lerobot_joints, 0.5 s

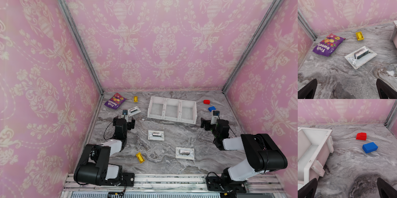R joints 3 91 20 48 2 2, 383 -288 91, 92 2 -39, 2 -100 -1, 93. L joints -6 76 18 37 -13 8, 356 304 122, 92 13 -36, 5 -98 -21, 93. Camera -134 88 897, 65 5 -76, 5 -100 -3
{"right_j1.pos": 3.5, "right_j2.pos": 90.5, "right_j3.pos": 20.1, "right_j4.pos": 48.2, "right_j5.pos": 2.2, "right_j6.pos": 1.9, "right_grip.pos": 100, "left_j1.pos": -6.0, "left_j2.pos": 75.9, "left_j3.pos": 17.9, "left_j4.pos": 36.5, "left_j5.pos": -13.1, "left_j6.pos": 7.6, "left_grip.pos": 100}

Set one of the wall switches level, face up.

{"right_j1.pos": 3.5, "right_j2.pos": 90.5, "right_j3.pos": 20.1, "right_j4.pos": 48.2, "right_j5.pos": 2.2, "right_j6.pos": 1.9, "right_grip.pos": 100, "left_j1.pos": -11.8, "left_j2.pos": 66.8, "left_j3.pos": 29.5, "left_j4.pos": 1.5, "left_j5.pos": -3.2, "left_j6.pos": 21.9, "left_grip.pos": 79}
